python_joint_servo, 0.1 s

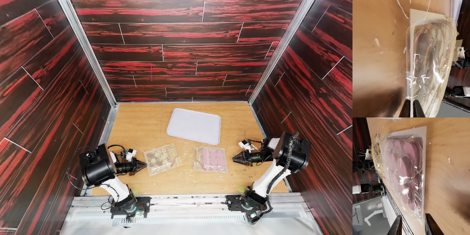R joints -35 111 51 -72 -51 -48, 217 -291 49, 9 88 -47, -6 -47 -88, 24. L joints 29 98 29 -37 60 18, 205 253 19, 28 -83 -48, 18 -44 88, 2. Camera -120 70 885, 62 -1 -78, -2 -100 0
right.servo_j([-0.606, 1.933, 0.899, -1.249, -0.889, -0.841])
right.gripper.move(0.024)
left.servo_j([0.509, 1.713, 0.510, -0.653, 1.048, 0.318])
left.gripper.move(0.002)

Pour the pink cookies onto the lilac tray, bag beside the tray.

left.servo_j([0.516, 1.653, 0.536, -0.748, 1.053, 0.334])
left.gripper.move(0.000)
